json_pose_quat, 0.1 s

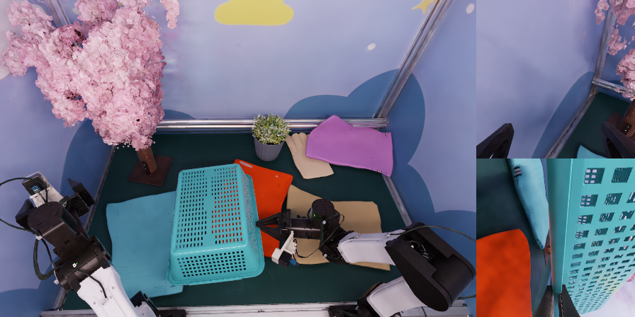R 225 -11 148, 16 97 -16, 9 14 99, 8. L 232 507 328, 77 63 -12, 63 -77 -2, 91. Camera -125 78 885, 64 -3 -77, -3 -100 2
{"right": {"position": [0.225, -0.011, 0.148], "rotation": [0.034, 0.087, 0.756, 0.648], "gripper": 0.008}, "left": {"position": [0.232, 0.507, 0.328], "rotation": [0.229, -0.706, -0.247, -0.623], "gripper": 0.091}}

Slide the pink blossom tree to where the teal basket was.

{"right": {"position": [0.225, 0.032, 0.152], "rotation": [0.068, 0.090, 0.749, 0.653], "gripper": 0.000}, "left": {"position": [0.205, 0.517, 0.354], "rotation": [0.256, -0.690, -0.290, -0.612]}}
